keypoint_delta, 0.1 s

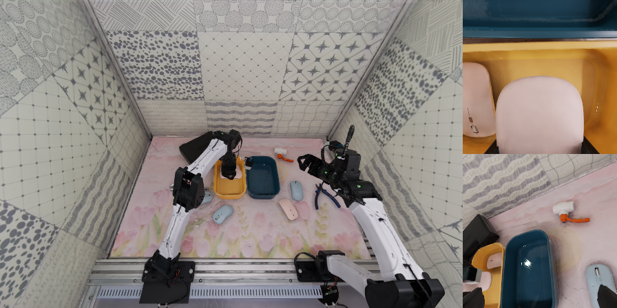R 320 611 450, -22 55 80, 88 47 -8, 93. L 4 785 515, 15 99 -2, -1 -2 -100, 56. Camera 883, 1 78 63, 100 -1 0

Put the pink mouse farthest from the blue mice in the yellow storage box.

R500500500 L495498503501501507500499498
